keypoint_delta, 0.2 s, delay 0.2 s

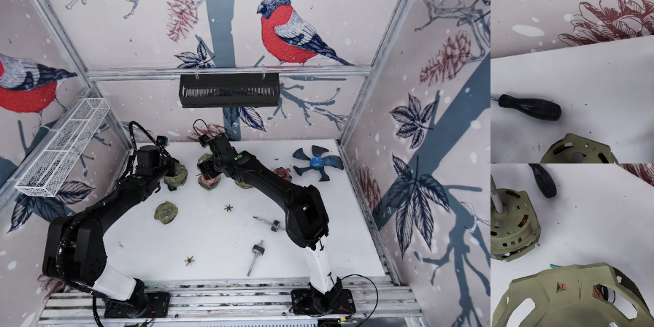R -142 672 558, -49 66 56, 74 -1 67, 80. L -312 680 586, 1 52 86, 99 11 -7, 31. Camera 880, -1 77 64, 100 1 0

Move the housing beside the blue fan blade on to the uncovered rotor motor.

R488527514511506502494507488 L500500500504500500496500500
